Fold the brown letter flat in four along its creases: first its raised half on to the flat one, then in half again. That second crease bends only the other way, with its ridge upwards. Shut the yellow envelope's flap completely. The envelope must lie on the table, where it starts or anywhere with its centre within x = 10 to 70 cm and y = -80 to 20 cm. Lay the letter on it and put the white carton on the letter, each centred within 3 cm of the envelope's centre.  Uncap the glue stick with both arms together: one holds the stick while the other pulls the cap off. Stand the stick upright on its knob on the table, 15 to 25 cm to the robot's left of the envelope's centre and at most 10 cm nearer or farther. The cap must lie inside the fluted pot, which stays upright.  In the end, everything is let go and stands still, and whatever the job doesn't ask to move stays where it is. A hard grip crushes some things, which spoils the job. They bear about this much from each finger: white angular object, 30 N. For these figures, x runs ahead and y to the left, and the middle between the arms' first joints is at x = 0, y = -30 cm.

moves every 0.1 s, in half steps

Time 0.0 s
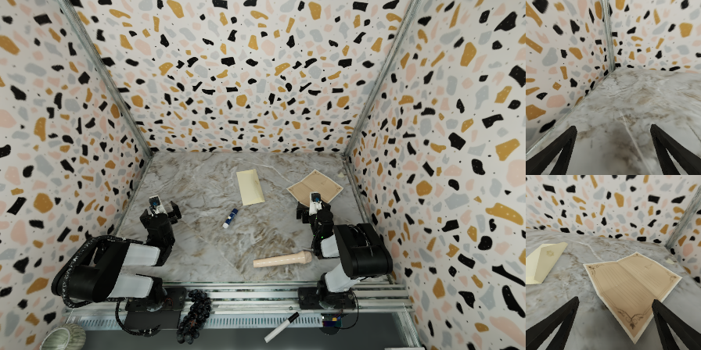C551 R551700377494527596599494508094 L389694365452520585588510547095

R481500514493500496492
R462502527486500491492
R447496542480500488488
R450490547480504486492
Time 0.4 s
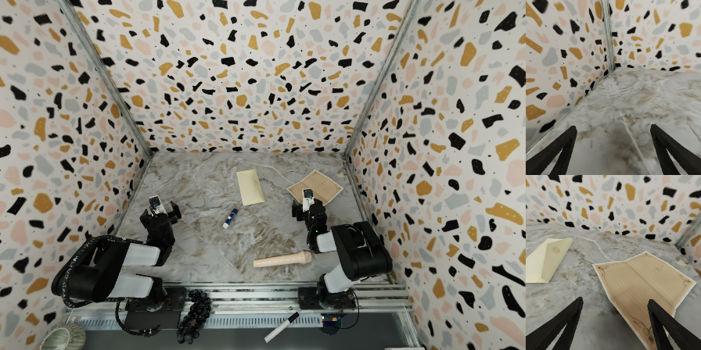C551 R543700381491534594599491513082 L389694365452520585588510547095

R456496544477508485487
R461506539473510482491
R462512537471510482487
R462520535469510483492
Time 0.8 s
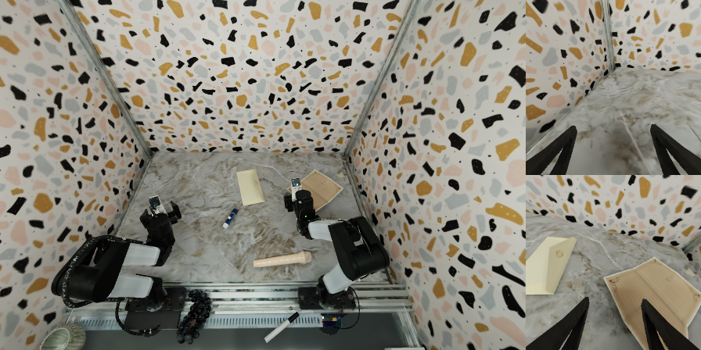C551 R533698389493543590598485515065 L389694365452520585588510547095

R461524533467510483488
R459520532469510483492
R459516532469508481487
R459516532471508482491
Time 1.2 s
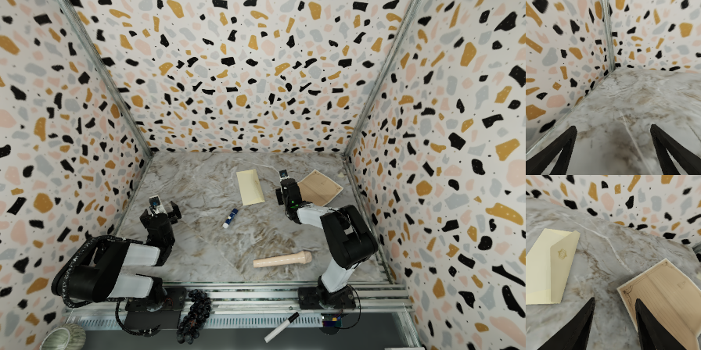C551 R524699396497555583596479517050 L389694365452520585588510547095

R461516531471508482487
R460516529469508481492
R460514529469508481488
R460512527469508481492
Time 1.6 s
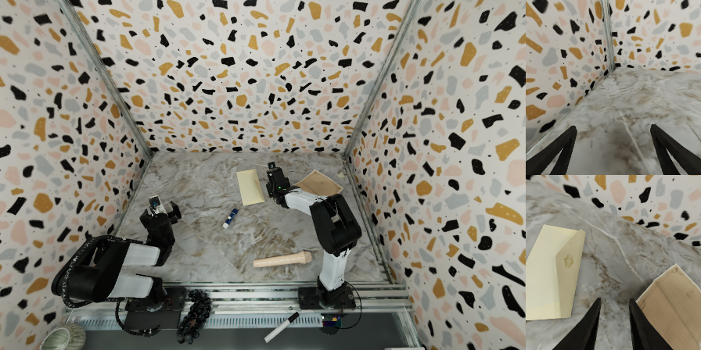C551 R516700402501564577595475520036 L389694365452520585588510547095

R460514525469508480487
R463516521469508480491
R463516521468508477487
R464516517468508477492
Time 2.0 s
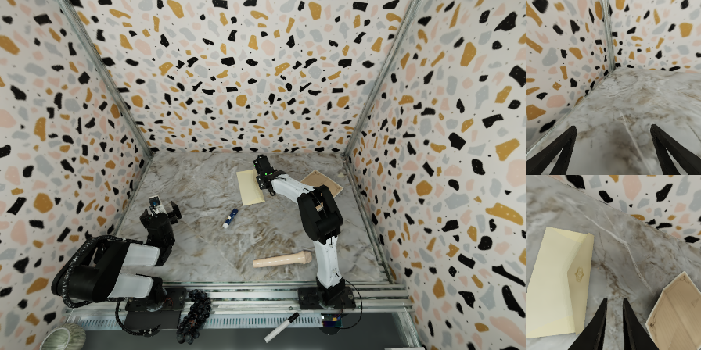C551 R505700411506574568593471523018 L389694365452520585588510547095

R483514505475508481500
R489516496475506481493
R495516495475506481493
R486510507479506482500
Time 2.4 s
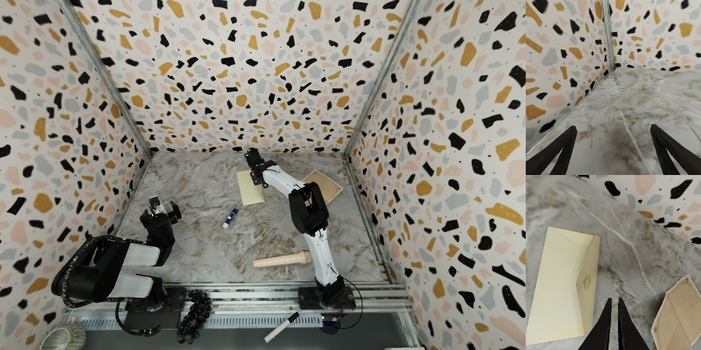C551 R500701414510579561592469525009 L389694365452520585588510547095

R494510499485506485500
R498512489485506485491
R500512488485506485491
R496506499488506487500
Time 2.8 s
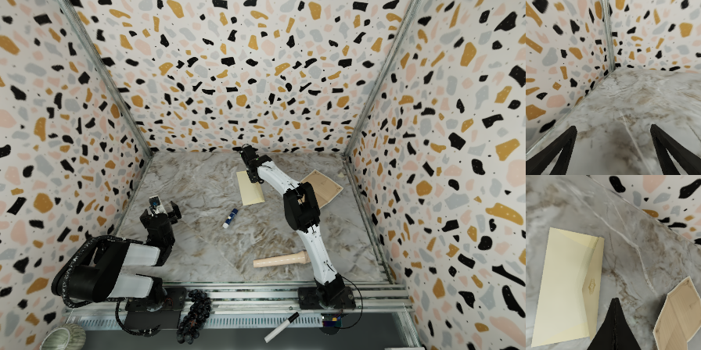C551 R496701417513582556591467527000 L389694365452520585588510547095

R498508498488504487500
R499508494488504487500
R499508494488504487500
R499508494488504487500
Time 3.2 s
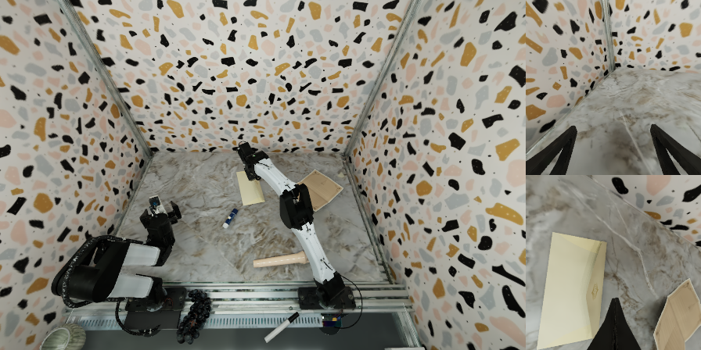C551 R494701419514583554590467528000 L389694365452520585588510547095

R502510488488504487500
R510512482490504488500
R515514478490504488500
R514510482494504489500
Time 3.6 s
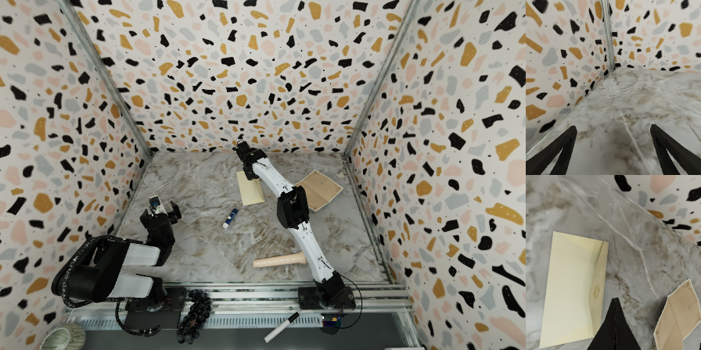C551 R493701419516584551589466529000 L389694365452520585588510547095

R513508486496504491500
R511506488498504491500
R508506489497504493500
R506506493497502495500
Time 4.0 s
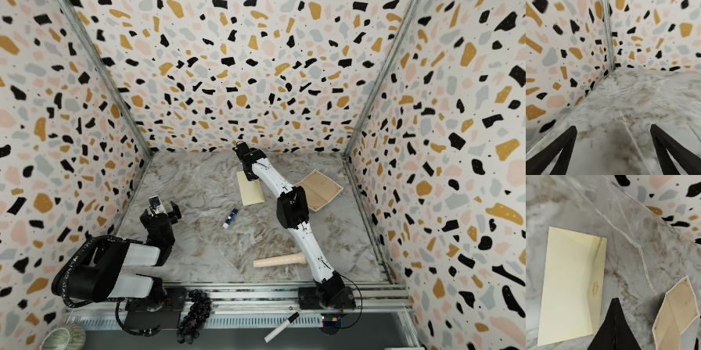C551 R494702418519584550589464528000 L389694365452520585588510547095

R505506495
R504504501
hold
hold
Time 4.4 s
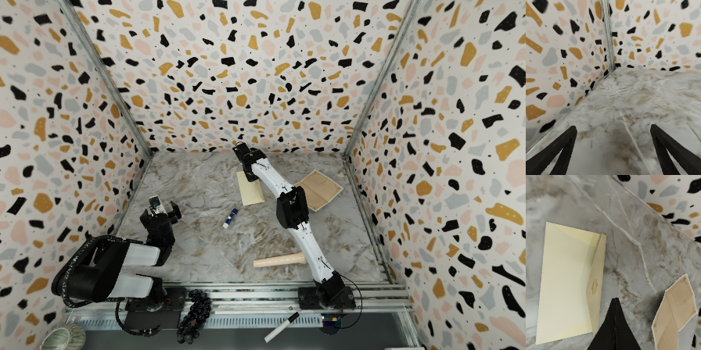C551 R495702417520585549589463528000 L389694365452520585588510547095

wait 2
R500496502
R500496502
R500496502
R496516501
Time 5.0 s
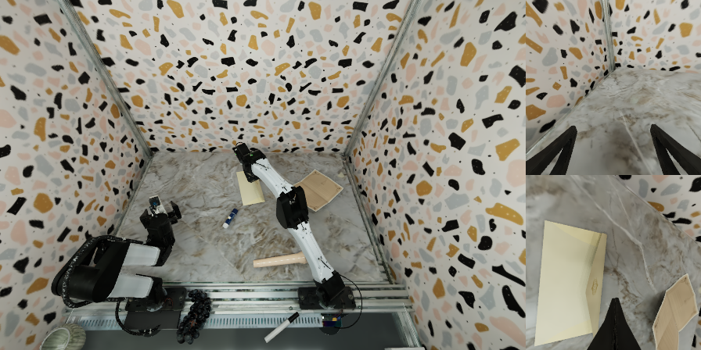C551 R495703417520585549588463528000 L389694365452520585588510547095

R492536498502502500500
R486554497
R482552496
R469540500507500504500
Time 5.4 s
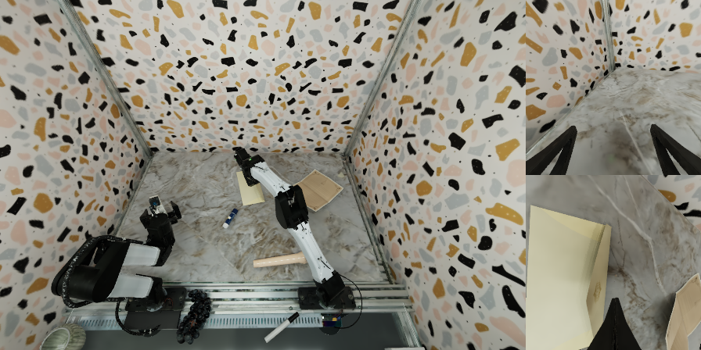C551 R494711416521585547588462528000 L389694365452520585588510547095

R467542500507500504500
R472536498
R478536500
R484536497
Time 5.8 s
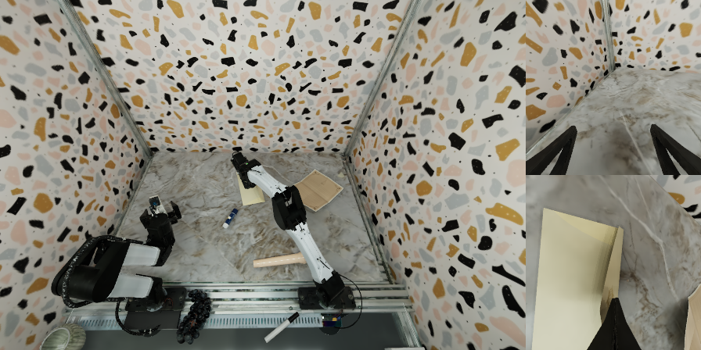C551 R490715416520584550589463527000 L389694365452520585588510547095

R489534496
R489532494
R489528494
R491530494
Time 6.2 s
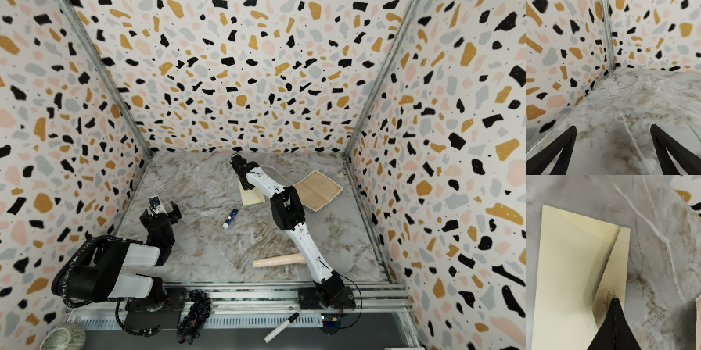C551 R489718416520584550589463527000 L389694365452520585588510547095

R491532492
R493530493
R495526493
R497520493
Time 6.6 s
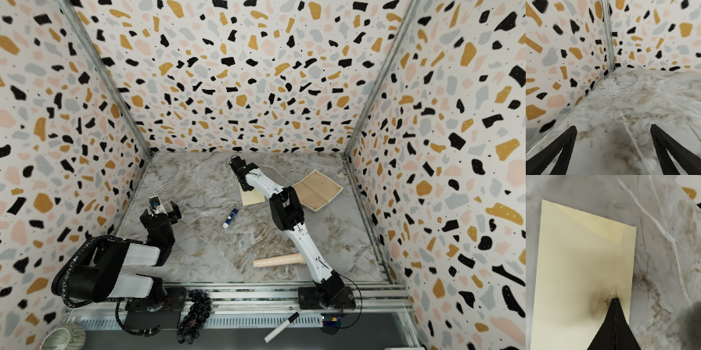C551 R488720416520584550589463527000 L389694365452520585588510547095

R497518493
R499516494
R499516494
R499516494
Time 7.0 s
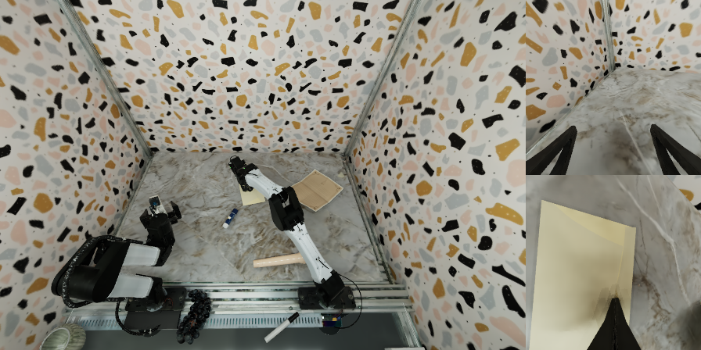C551 R488720416521583552589462526000 L389694365452520585588510547095

R499516494
R499516494494498501500
R500516492493498503500
R499516494493498503500
R523480476492496490514
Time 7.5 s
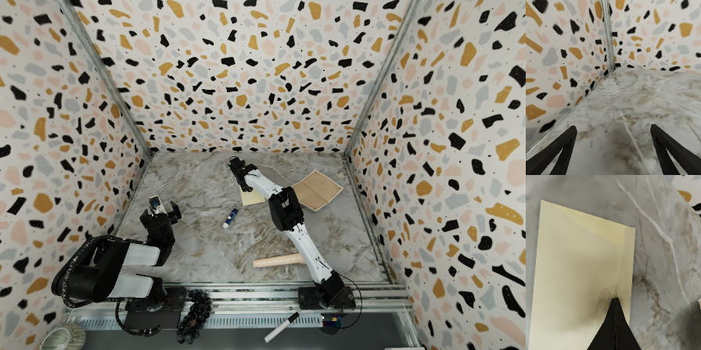C551 R488720416522582552588461525001 L389694365452520585588510547095

R547446459490492478508
R574422439488488467510
R588402430488486461500
R585396444495486464508
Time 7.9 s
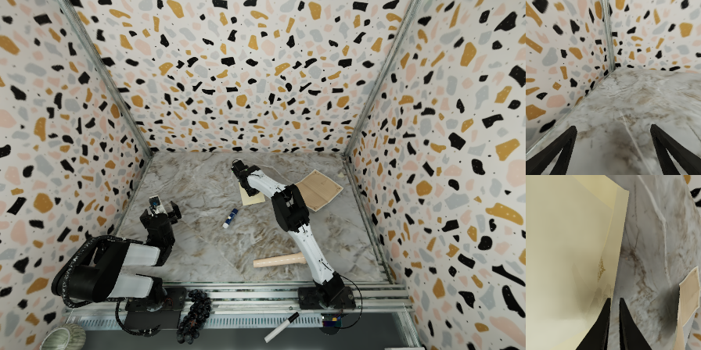C551 R498717407532583546580451533013 L389694365452520585588510547095

R575400462502488470505
R569414471506488473508
R565428472506490473506
R567434473507490475508
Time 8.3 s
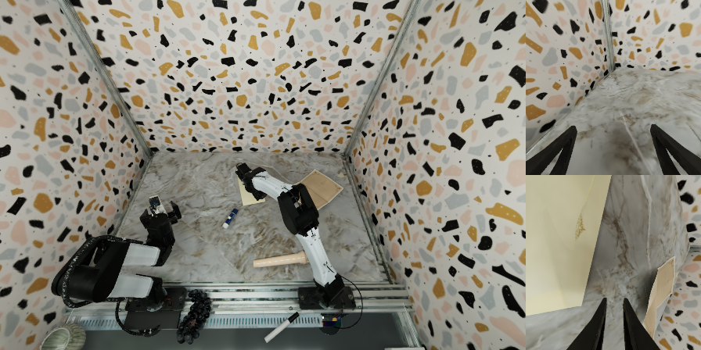C551 R507712399540580545570441540023 L389694365452520585588510547095

R566432477509490475506
R568428479509490475508
R567426483511492478506
R548432495511494484500
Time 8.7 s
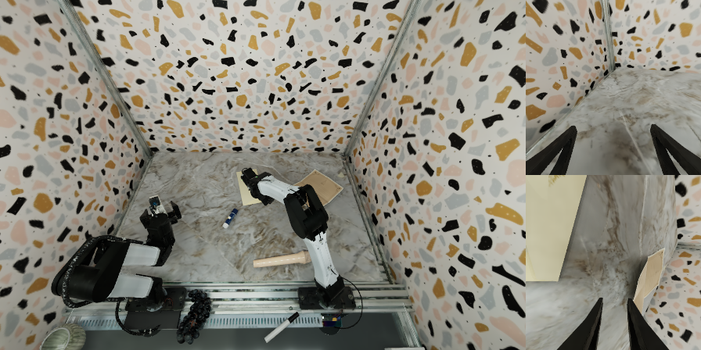C551 R516709392547575546561435545032 L389694365452520585588510547095

R546438493511494484506
R542442494511494484505
R546444487508496483500
R535444497509498487500
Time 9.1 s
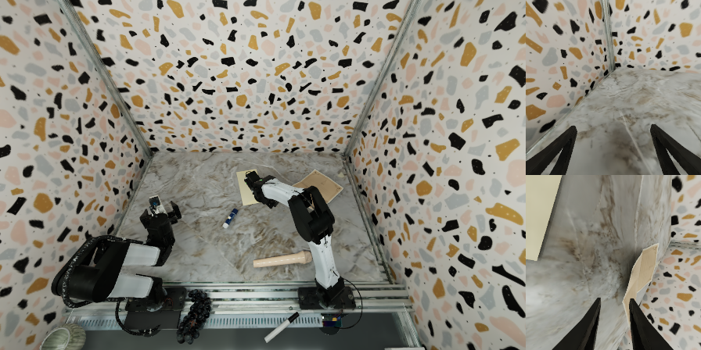C551 R521707389550572548555431546037 L389694365452520585588510547095

R531444500510498490506
R531448498510498490506
R531450496508498489500
R531448498508498491500
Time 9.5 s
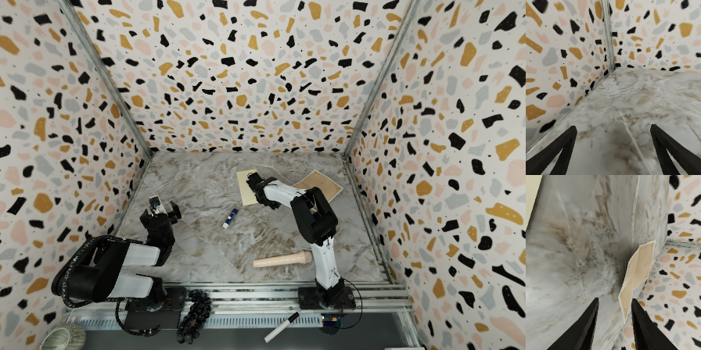C551 R524707388552570549552429547042 L389694365452520585588510547095

R529448500508498491500
R529448498508498491500
R527450497508498491500
R522452500507498493500
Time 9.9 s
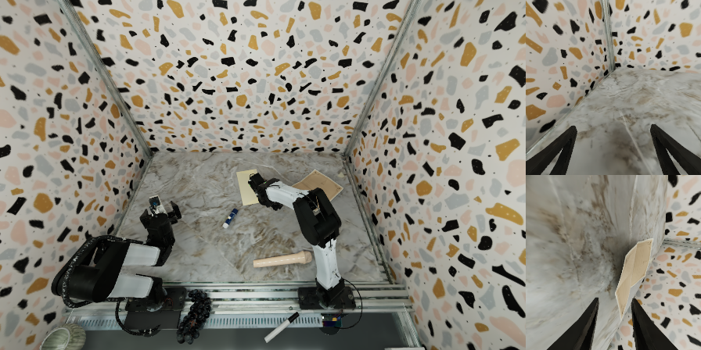C551 R526706387553569549550427548042 L389694365452520585588510547095

R520454504509500494500
R515456507509500496500
R515456507509500496500
R513456505509500498500
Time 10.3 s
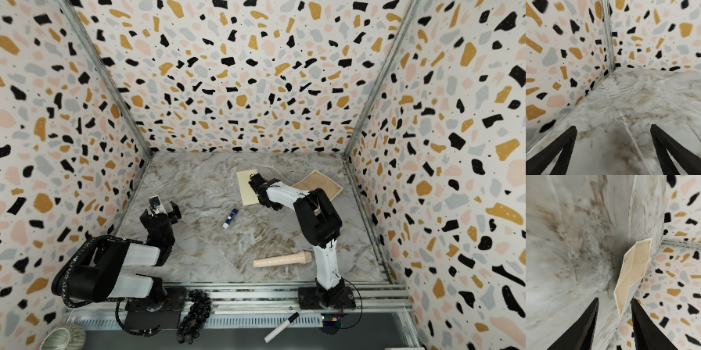C551 R527705387554568550548427548042 L389694365452520585588510547095

R513456505509502498500
R513462505507502497500
R509476504
R504490501
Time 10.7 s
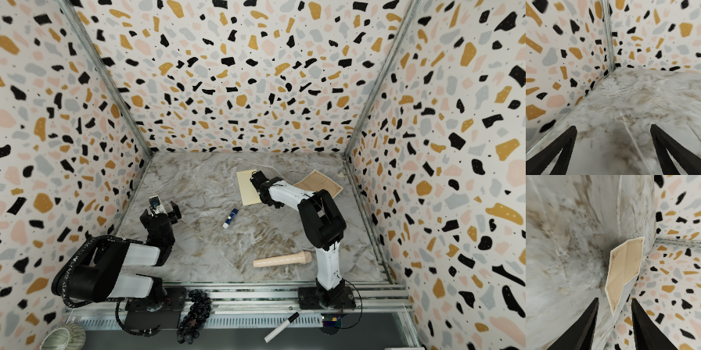C551 R529700387555566552548425545042 L389694365452520585588510547095

R500496502
R495496503
R495496503
R495498503
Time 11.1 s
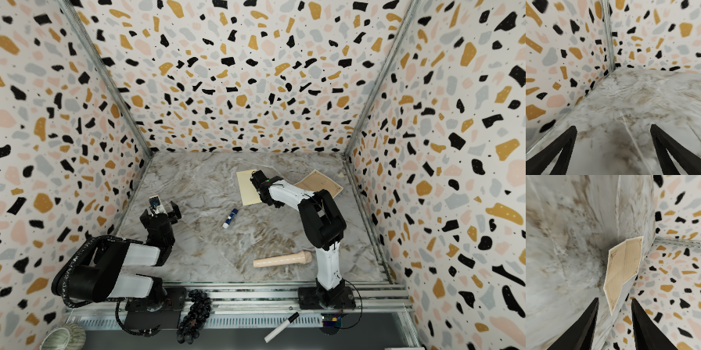C551 R529700387555566551548424545042 L389694365452520585588510547095

hold
hold
hold
R498504500
R498504500
R498504500
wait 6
R508518510
R519534518
R525550526
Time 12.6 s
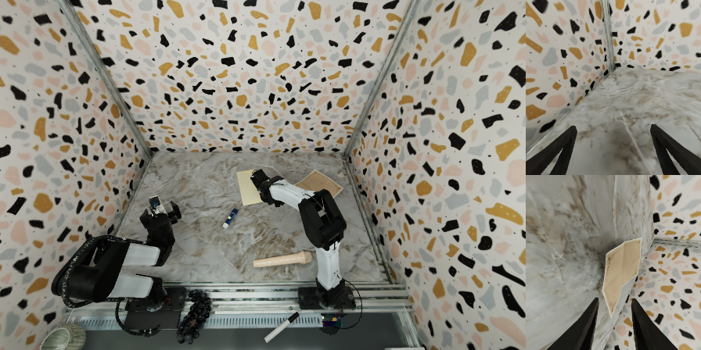C551 R529700389555565553549424543042 L389694365452520585588510547095

R534564525
R534570525495500497500
R531566527
R531562531
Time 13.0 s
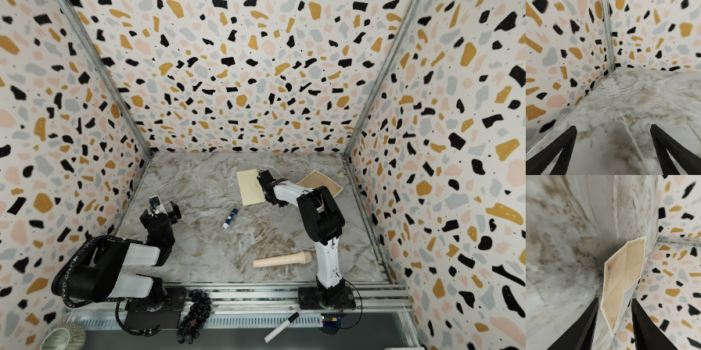C551 R535708394557564551549423542042 L389694365452520585588510547095

R531560531
R520548520496496501500
R506536509495494503500
R505508507495494503486
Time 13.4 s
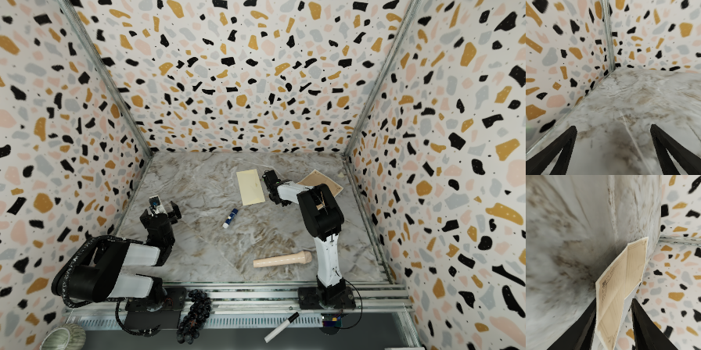C551 R539711397558563552548423541039 L389694365452520585588510547095

R511486508495494503486
R516468511495494503478
R519450518495496503485
R509452516499496506478
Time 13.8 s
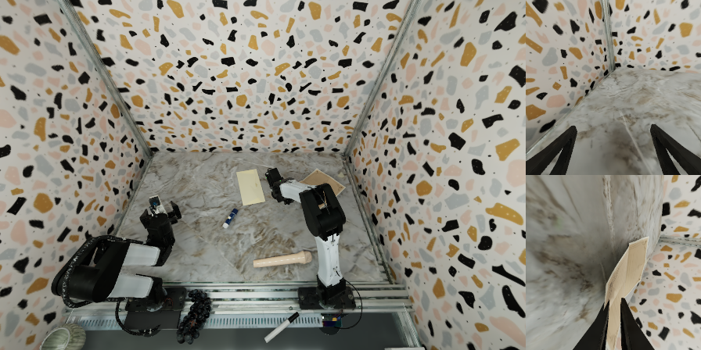C551 R542711398558564550547423544015 L389694365452520585588510547095

R500458512501496506485
R496476501499494506500
R495496495494494507500
R502476509503502517500
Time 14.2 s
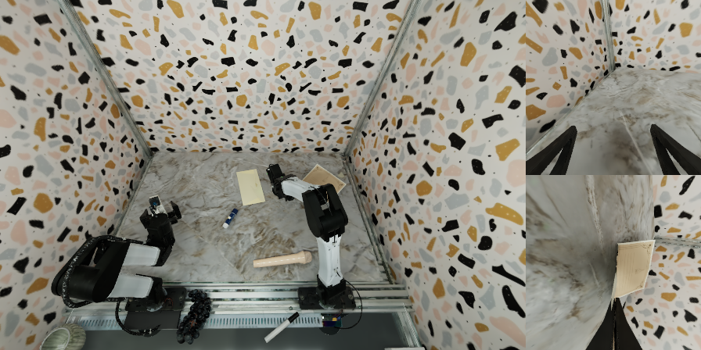C551 R543706400558564551547423543001 L389694365452520585588510547095

R512454521510512531500
R520436531518520540499
R525426536525526546499
R526428534525526546499
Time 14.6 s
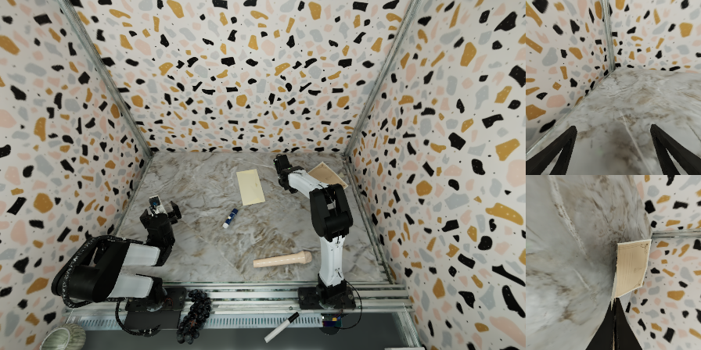C551 R547698405553568550563429531001 L389694365452520585588510547095

R526434532523526548499
R529440530521528547499
R531442529521528547499
R531448527519528547499
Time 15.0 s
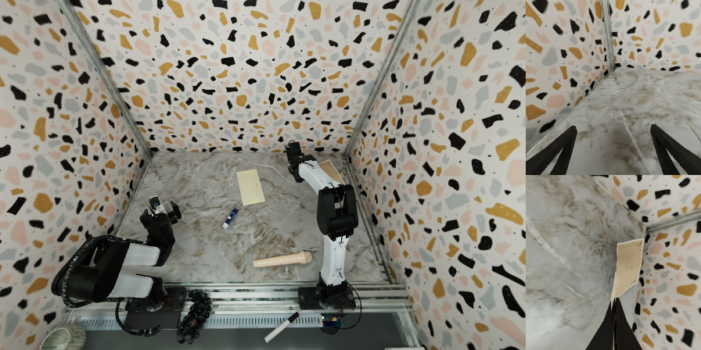C551 R554689411546573550580441513001 L389694365452520585588510547095

R531456527517528548499
R533464527515530548499 L524504503488506500500
R534472531514530550499 L548508506476512497500
R532492531510530549499 L566506507466516495495
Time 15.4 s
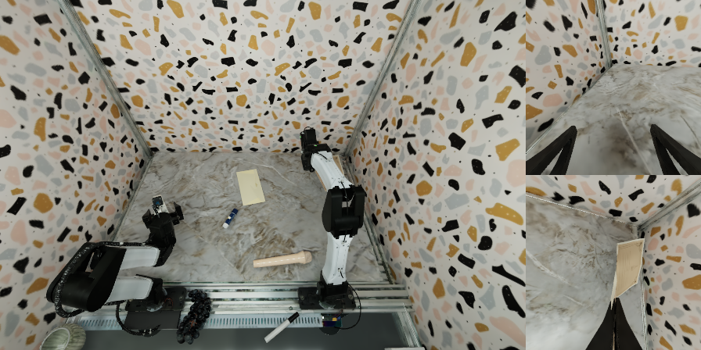C551 R562678416539576552591459493001 L394694366456525586590512542094

R531508529507530548499 L570510508460516496495
R528514522509530547499 L565528501451516498494
R527512518511530545499 L560542494445514501500
R526508513516532544499 L561540490447516499495
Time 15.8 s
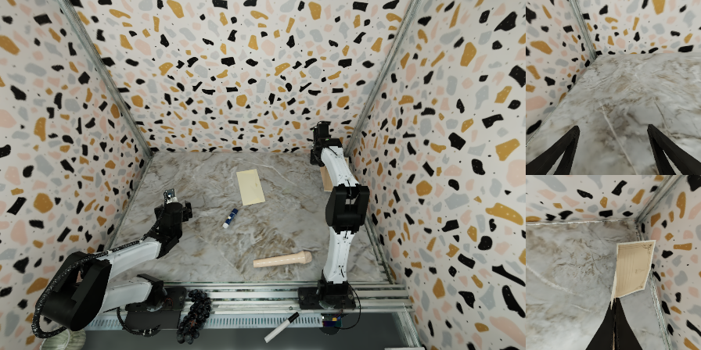C551 R569677418533580550594476477001 L404694368465539585594516531087

R525502515522532543499 L565532491449516498500
R523504515524532542499 L567534491449518498500
R522502513529532540499 L569534490447518499500
R519500506533532539499 L567532489449518498494
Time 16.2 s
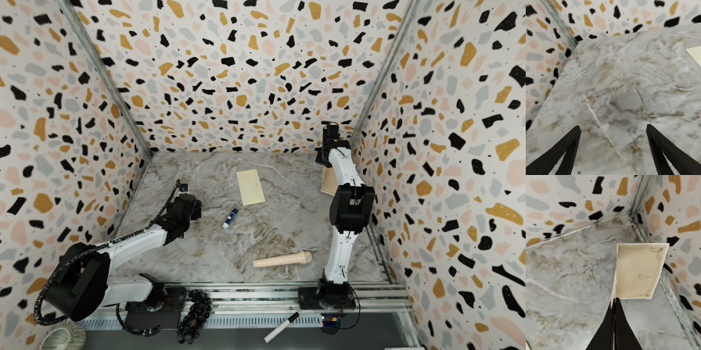C551 R576680418528582550590496457001 L417697370475559576597520516083

R516486501539530539499 L568528487449518498494
R511482498547528538499 L566526485449518498494
R505486497552524535499 L568524485449518498500
R499492496556520534499 L569522483451518498500
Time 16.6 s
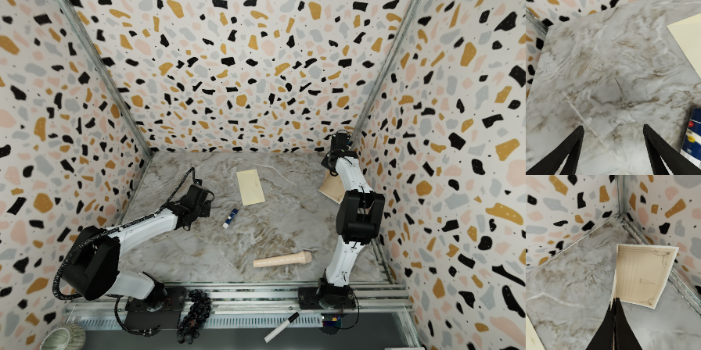C551 R580680412527577558581515443001 L429699371483575564598521501076

R496496497561516531499 L567522481451518498500
R492504498563510529499 L566520479449520498494
R488510498566506528499 L566520479449520498494
R484516497567500524499 L566518479449520498494
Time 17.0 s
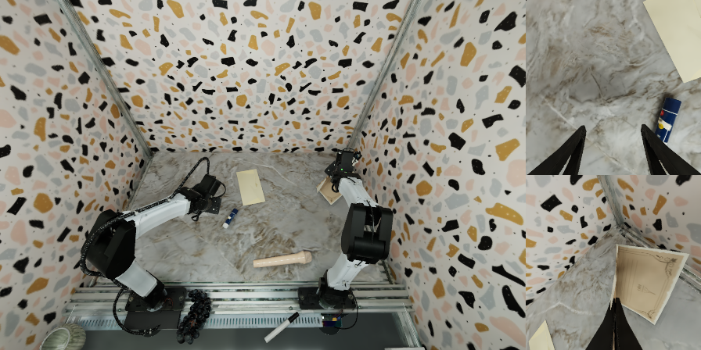C551 R583682406526562574572539442001 L440701373491587548598517488070

R483522494565494519499 L566520475449520500500
R479526492564490515499 L567518473449522500500
R480530488563488513499 L565518472449522502500
R479518494545488509499 L539512469461518502500
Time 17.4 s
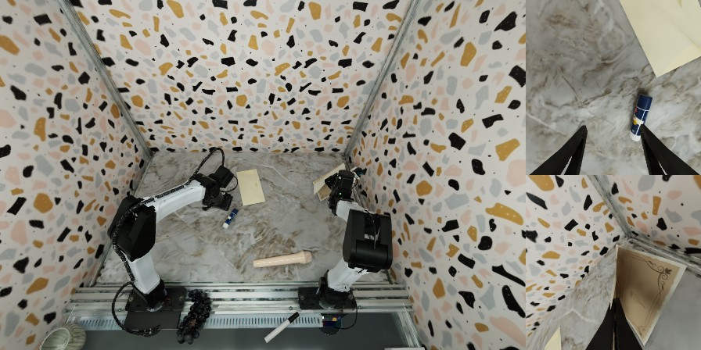C551 R583687401524540589567559455001 L452703374497595531596511476068

R479518494542486504499 L533512468463516503494
R481518494538486502499 L528510465462516505494
R482520488540486502499 L535508477465516503500
R483510492529488500499 L524508474471514504500
